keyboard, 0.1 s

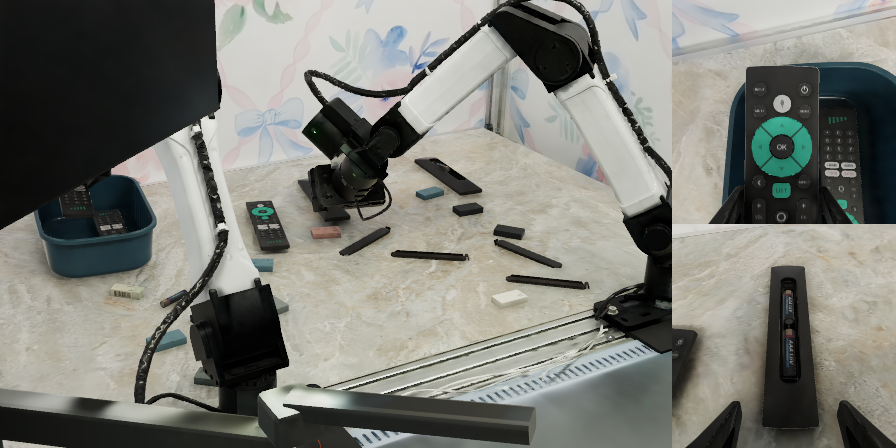R 10 600 1468, -23 62 75, 96 0 29, 64. L -381 531 1364, -31 81 50, 92 13 36, 44. Camera 639, 1 40 92, 100 -1 0

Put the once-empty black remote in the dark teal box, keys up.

L> x14
